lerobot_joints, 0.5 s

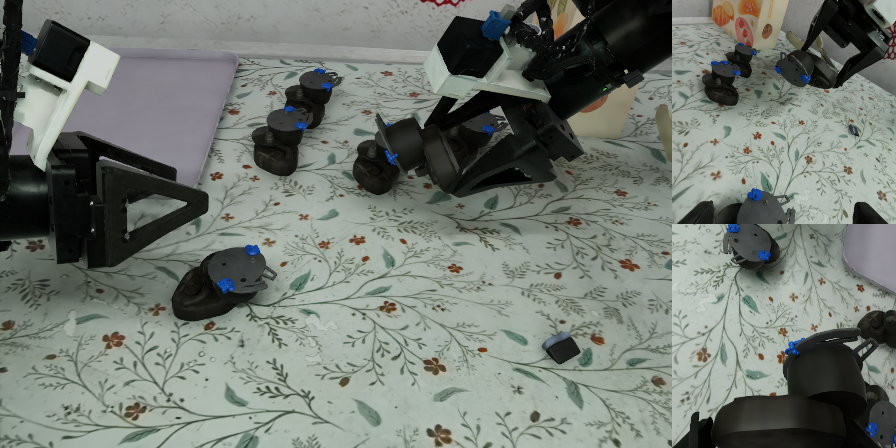R joints 21 91 59 -35 -39 -80, 283 -76 133, 7 70 -71, 92 23 31, 65. L joints -2 53 8 17 57 5, 214 154 139, 44 -86 -25, -81 -50 30, 74. Camera -141 37 413, 76 -2 -65, -1 -100 3
{"right_j1.pos": 21.1, "right_j2.pos": 91.3, "right_j3.pos": 59.0, "right_j4.pos": -35.0, "right_j5.pos": -39.4, "right_j6.pos": -79.9, "right_grip.pos": 71, "left_j1.pos": -2.1, "left_j2.pos": 52.7, "left_j3.pos": 8.0, "left_j4.pos": 16.5, "left_j5.pos": 56.5, "left_j6.pos": 5.1, "left_grip.pos": 80}

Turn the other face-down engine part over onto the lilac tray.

{"right_j1.pos": 17.9, "right_j2.pos": 79.3, "right_j3.pos": 39.3, "right_j4.pos": 4.8, "right_j5.pos": -52.7, "right_j6.pos": -39.3, "right_grip.pos": 27, "left_j1.pos": -33.0, "left_j2.pos": 54.9, "left_j3.pos": 13.8, "left_j4.pos": 39.7, "left_j5.pos": 16.8, "left_j6.pos": -45.9, "left_grip.pos": 80}
